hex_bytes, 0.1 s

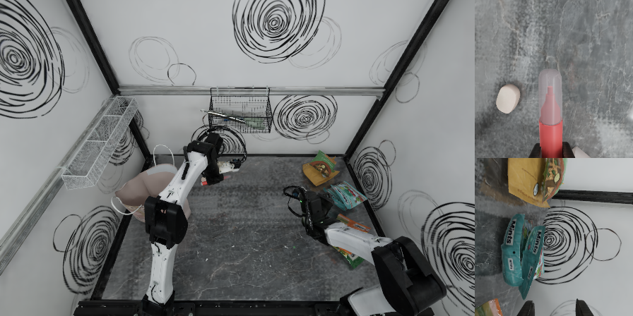R 369 740 453, 61 32 72, 20 -95 25, 31. L -85 718 530, 12 97 23, 32 18 -93, 15. Camera 892, 0 74 67, 100 -1 0

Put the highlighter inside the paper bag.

800800800800800800ABC79984A70D8267F0805E05
